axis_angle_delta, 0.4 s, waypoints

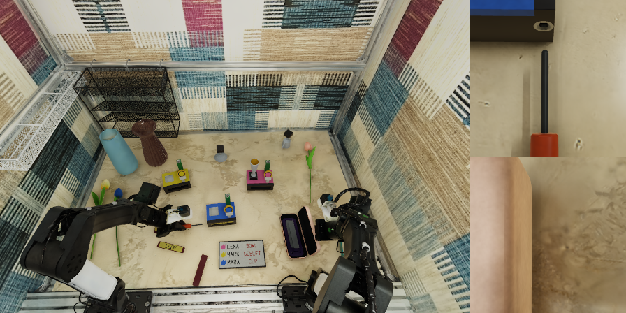R 201 -350 67, 37 24 -90, 6 -97 -24, 0. L 245 134 27, 5 -63 -77, -100 -9 0, 13. Camera -116 -60 887, 62 -1 -78, -3 -100 -1

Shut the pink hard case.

right position: 0.1 3.5 1.0; rotation: 0.66 -0.73 -0.15 1.6
left position: 0.0 -0.1 0.1; rotation: 0.12 0.13 -0.99 0.2; gripper: 0.0
